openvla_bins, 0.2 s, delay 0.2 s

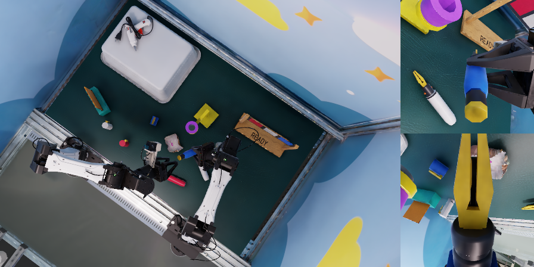R -23 73 1281, -66 -20 72, 11 93 36, 26. L -114 111 1221, 74 -32 59, 67 22 -71, 52. Camera 1471, 0 -7 -100

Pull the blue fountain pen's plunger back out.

128 128 128 128 128 128 0 135 125 133 128 128 128 144
